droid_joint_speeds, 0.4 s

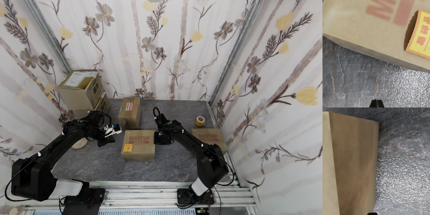R joints 33 92 71 -54 -9 32, 271 -94 118, 12 27 -95, 5 -96 -27, 0. L joints -9 80 63 -59 28 55, 262 184 145, 11 -49 -87, -94 -35 7, 0. Camera -111 -86 883, 67 -2 -75, 0 -100 3

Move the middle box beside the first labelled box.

[0.00, -0.01, 0.01, -0.02, 0.00, 0.00, 1.00, 0.11, 0.24, -0.10, 0.19, 0.33, 0.54, 1.00]
